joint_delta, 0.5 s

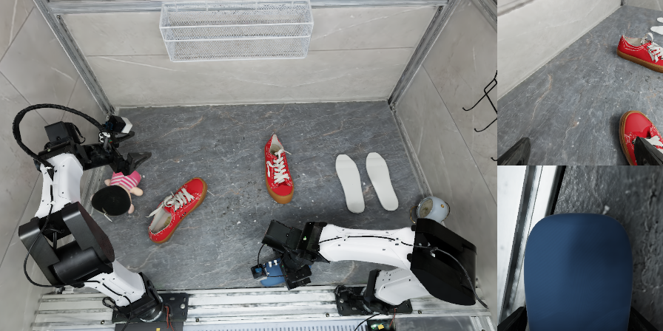R joints 65 85 41 -39 -7 -42, 88 -69 25, -5 18 -98, 95 30 0, 80. L joints 26 95 76 -44 60 65, 398 338 224, 59 -67 -44, -78 -63 -8, 88. Camera -102 36 900, 53 -1 -85, -3 -100 -1

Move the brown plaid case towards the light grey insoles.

R502511500504505508479 L500500500500500500501
